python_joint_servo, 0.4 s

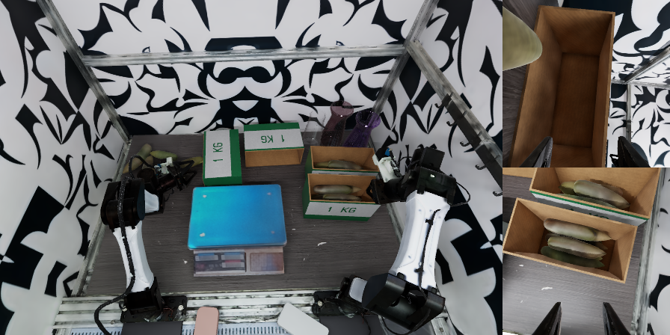R joints -28 73 83 -77 -18 -34, 266 -385 270, 48 9 -87, 17 -99 -1, 35. L joints 8 133 59 70 58 -90, 496 222 86, 62 -79 -6, 10 0 100, 57. Camera -117 -9 959, 57 -1 -82, -3 -100 -1
right.servo_j([-0.492, 1.279, 1.457, -1.344, -0.318, -0.589])
right.gripper.move(0.035)
left.servo_j([0.137, 2.314, 1.024, 1.219, 1.016, -1.579])
left.gripper.move(0.057)

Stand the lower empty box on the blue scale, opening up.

right.servo_j([-0.491, 1.279, 1.460, -1.344, -0.318, -0.589])
right.gripper.move(0.036)
left.servo_j([0.127, 2.308, 1.060, 1.286, 1.007, -1.592])
